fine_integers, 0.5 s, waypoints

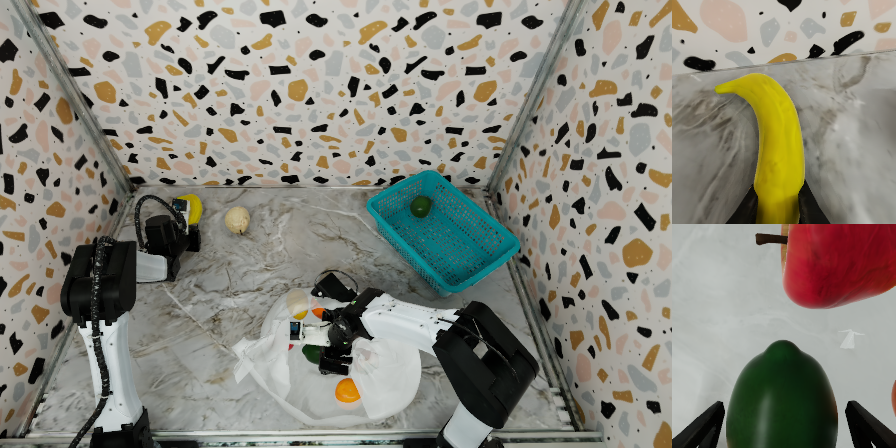R 210 -49 30, 2 34 -94, 100 -6 0, 89. L 586 341 15, 90 -4 -43, -7 -99 -7, 21. Camera -121 -55 888, 63 -2 -77, -1 -100 1
20969,-4850,3004,-20912,-19786,-3697,8867,58613,34105,1506,-26346,1593,-16630,2122

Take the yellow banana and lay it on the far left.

21130,-4487,2965,-20851,-19853,-3523,7791,58632,34108,1531,-26340,1594,-16638,1881
